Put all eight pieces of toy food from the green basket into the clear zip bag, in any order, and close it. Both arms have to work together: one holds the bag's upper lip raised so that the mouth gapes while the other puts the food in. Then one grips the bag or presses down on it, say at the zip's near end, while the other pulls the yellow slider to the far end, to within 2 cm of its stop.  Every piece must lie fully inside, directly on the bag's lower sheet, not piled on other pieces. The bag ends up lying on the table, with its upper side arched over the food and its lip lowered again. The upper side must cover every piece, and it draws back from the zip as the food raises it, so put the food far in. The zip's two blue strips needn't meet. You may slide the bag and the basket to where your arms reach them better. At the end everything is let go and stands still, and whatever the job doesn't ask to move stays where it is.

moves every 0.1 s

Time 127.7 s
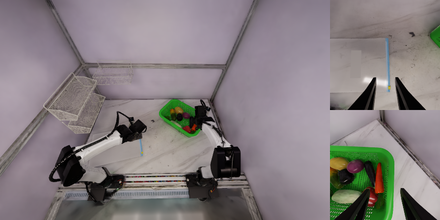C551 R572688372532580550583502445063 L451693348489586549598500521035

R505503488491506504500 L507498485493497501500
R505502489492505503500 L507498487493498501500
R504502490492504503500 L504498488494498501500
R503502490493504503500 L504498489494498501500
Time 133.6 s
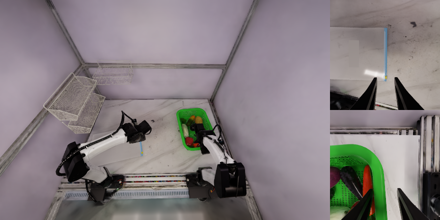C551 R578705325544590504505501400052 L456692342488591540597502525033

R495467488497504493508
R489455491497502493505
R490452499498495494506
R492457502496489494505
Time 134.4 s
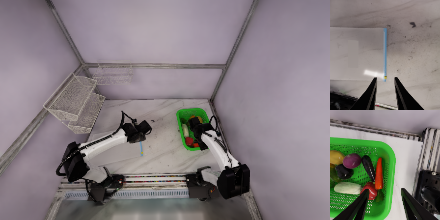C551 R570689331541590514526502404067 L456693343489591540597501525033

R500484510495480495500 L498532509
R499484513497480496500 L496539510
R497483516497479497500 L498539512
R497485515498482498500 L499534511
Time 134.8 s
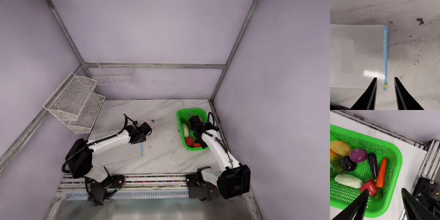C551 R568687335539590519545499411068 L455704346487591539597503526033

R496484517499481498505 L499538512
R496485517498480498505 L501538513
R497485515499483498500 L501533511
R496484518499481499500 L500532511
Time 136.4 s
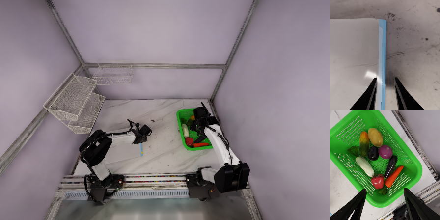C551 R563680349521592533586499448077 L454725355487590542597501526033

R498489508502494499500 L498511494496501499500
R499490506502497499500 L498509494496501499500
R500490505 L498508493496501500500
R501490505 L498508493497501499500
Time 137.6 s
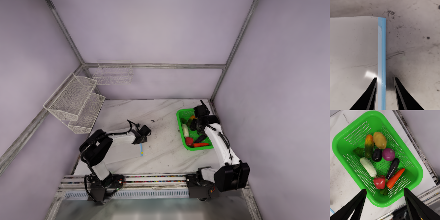C551 R562677351519592535588500452077 L454726355489590542597501524033

R502500498 L498505494497500500500
L498505494497500500500
L498505495
L498505495
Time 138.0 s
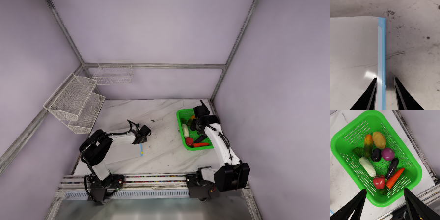C551 R563678351520592535588499452077 L454726355489590543597501524033

L498505495
L498505495
L499503497497500501467
L500501499497500501467
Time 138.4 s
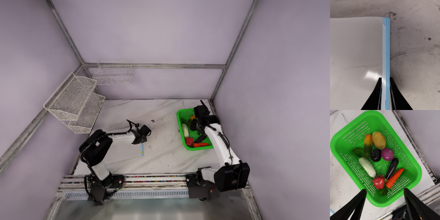C551 R563677351520592535588499452078 L453726355488590543597501525008

L502502499497500500487
L501502498497500501500
L500496498
L500490498
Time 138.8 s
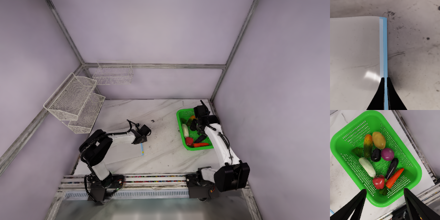C551 R563677351520592535587499452078 L454726355489590542597501525003

L499478498498500499498
L498467497499500497498
L499469498499500497498
L501473503
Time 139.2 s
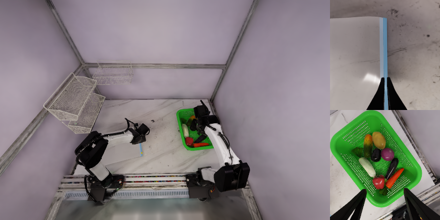C551 R563677351520592535587499452078 L452722353490592537597500525003

L504480507504500499498
L504483509505500499498
L505482511506500499498
L505483511506500499498
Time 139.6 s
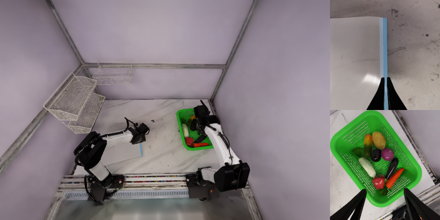C551 R563677351520592535587499452078 L453720353491592537597499525003

L504486510505500499498
L501492506504500500498
L498498502
L498500501
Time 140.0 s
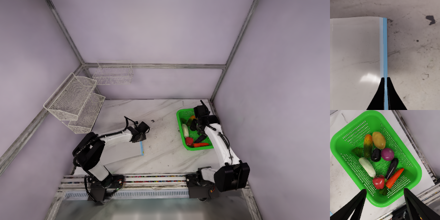C551 R563677351520592535587499452078 L454717355492591540597497525003

hold
hold
hold
hold
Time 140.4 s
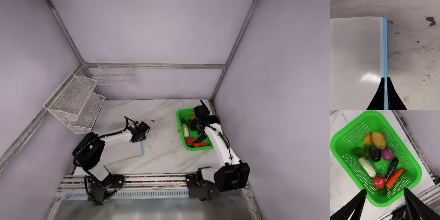C551 R563677351520592535587499452078 L453717355491591541597498525003

hold
hold
hold
L499502499
L499502498
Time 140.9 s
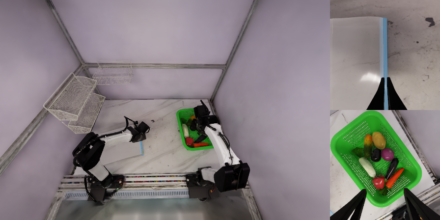C551 R563677351520591535587499452078 L453717355492591541597498525003

hold
hold
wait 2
L512494494500502499498
L523488488500504498498
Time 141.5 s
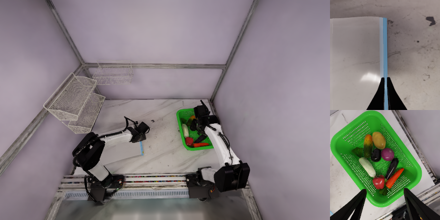C551 R563677351520591535587499452078 L454717354492591541597498524003

L534482482500506497498
L539477481500506496498
L539475483501505496498
L537475483500504496498
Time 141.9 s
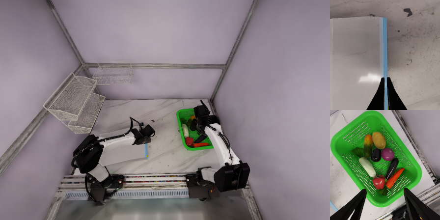C551 R563677351520591535587499452078 L466712348499591542599495514003

L536476481500504496498
L535476481500504496498
L533472481500504496498
L530468481499504495498
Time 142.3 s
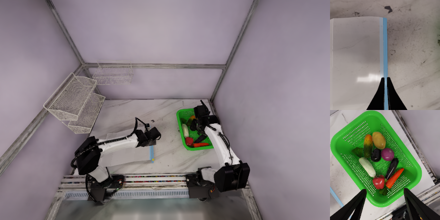C551 R563677351520591535587499452078 L477705342506590543599491507003

L527466483499504495498
L522462483499503494498
L518458482499503493498
L516456481498504493498
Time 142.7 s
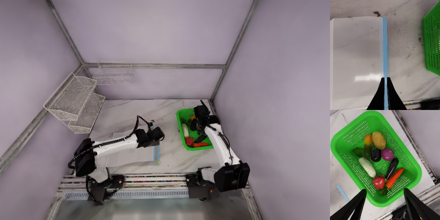C551 R563677351520591535587499452078 L484694338512589544599485502003

L507454483497503492498
L500454484497502492498
L493455485497500493498
L486457487497500492498
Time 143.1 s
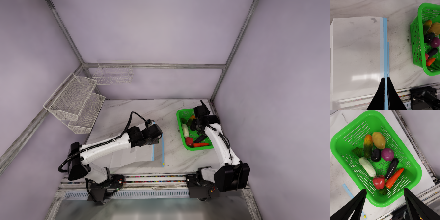C551 R563677351520591535587499452078 L484680335520587545597477501003

L482459490496500491498
L477461491496501490498
R495505514499501499496 L474462494497501490498
R490509527499502497500 L473463495497502489498
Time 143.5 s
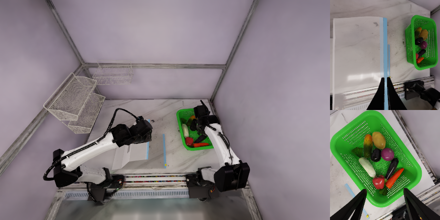C551 R563678351521592534587498451075 L475668333527585545595468503003

R486513540499504496500 L474465495497503489498
R483513548501505496493 L473466495497504489498
R484510550503506496493 L474467495498505488498
R485508550504507496500 L474468494498505488498
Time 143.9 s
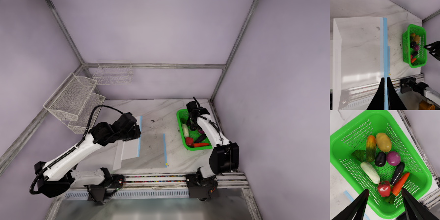C551 R558684364525592529586492450068 L463658333535582545591459505003

R485508549504507496500 L473469494498506487498
R485510548503507496500 L473470493498507487498
R486512547502507495500 L473471493499507487498
R490518544502506495500 L474473492499508487498
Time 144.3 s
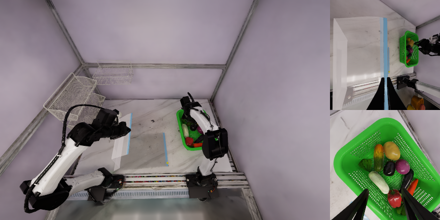C551 R553688378530591529584489446068 L449651334542578546586449508003

R494524539502505496500 L475474492499509487498
R498527533501505496500 L478476492500510487498
R499519526502504497500 L490481491500512489498
R501517522503503498500 L498485491501513490498
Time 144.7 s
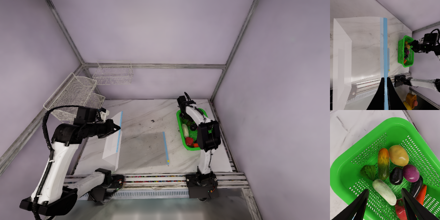C551 R552696386534590527582486444068 L438646334547575546581443510003

R504515516503502499500 L501486492501512491498
R506517515502502499500 L500486494501510491498
R508521512 L500486496501508492498
R507524508 L502487497502508493498
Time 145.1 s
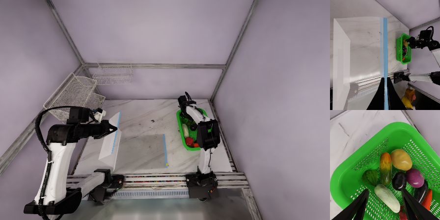C551 R554698390534590529581489442068 L434645332552573545579439507003

R505522506 L503488498502508493498
R504519505 L503489500502507493498
R504518506 L503488500502506493498
R504519505 L503488500502506493498
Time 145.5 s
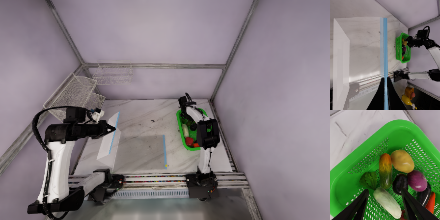C551 R555701391534589529581489442068 L432644331554572544578438506003

R504519505 L503488500502505493498
R502517503 L505489501501505494498
R501514502 L507489501501505494498
R501512501 L508489501502505494498
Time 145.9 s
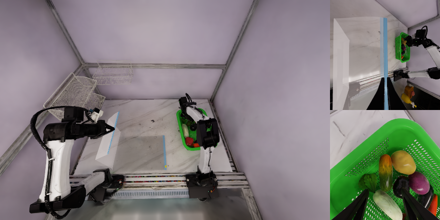C551 R555703392534589530581488442068 L431644331555572543578437505003

R501512501 L508490501502504494498
R501512500 L507490502502503494498
R501511500 L507491503501503495498
R501507499 L506491502501503495498
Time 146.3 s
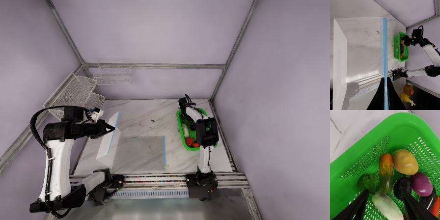C551 R555706392534590528581487442068 L432643331557570543576436503003

L505493501501502497498
L503497500
hold
hold
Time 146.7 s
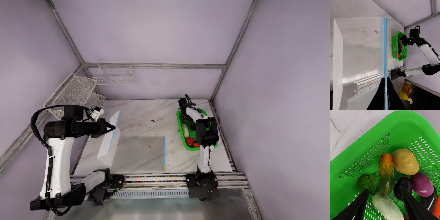C551 R555706392535590528581487442068 L433642332560569542575434502003

hold
hold
hold
hold
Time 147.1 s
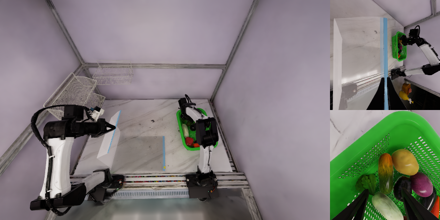C551 R556706392535590528581486442068 L433642332560568542575434502003

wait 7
R504510504
R508520508
R510528511
R509530512
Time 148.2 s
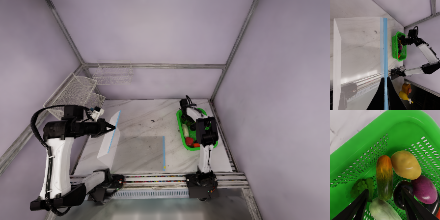C551 R559711393536589527580486442068 L433642332560568542575433502003

R506526511
R501516509
R500512509
R500512508
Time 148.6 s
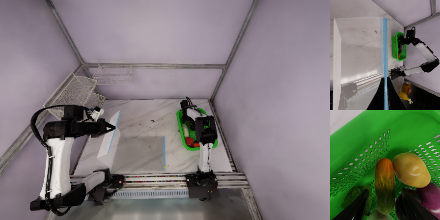C551 R560716395536589528580486442068 L433642332560568542575434502003

R501514506
R501515505
R501515504
R500514505
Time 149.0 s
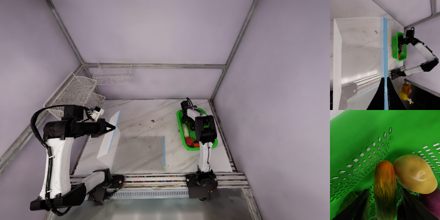C551 R562718397536589528580486442068 L433642332559569542575434502003

R500514505
R499512503
R498510501499500502493
R497508500499500502493
